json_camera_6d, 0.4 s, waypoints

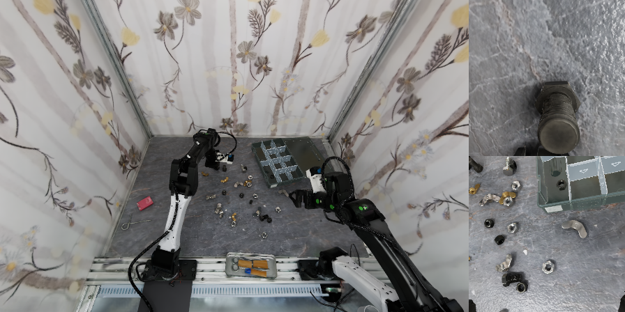R 270 155 758, -33 2 94, 94 1 33, 96. L -98 61 1073, 22 59 78, -9 80 -59, 23. Camera 884, 2 -63 -77
{"right": {"position": [0.270, 0.155, 0.758], "rotation": [0.006, -1.000, 0.024, 0.942, 0.014, 0.334], "gripper": 0.096}, "left": {"position": [-0.098, 0.061, 1.073], "rotation": [0.972, -0.060, -0.228, -0.088, 0.804, -0.589], "gripper": 0.023}}

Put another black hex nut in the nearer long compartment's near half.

{"right": {"position": [0.270, 0.155, 0.758], "rotation": [0.006, -1.000, 0.024, 0.942, 0.014, 0.334], "gripper": 0.096}, "left": {"position": [-0.097, 0.056, 1.072], "rotation": [0.972, -0.052, -0.228, -0.092, 0.811, -0.577], "gripper": 0.023}}
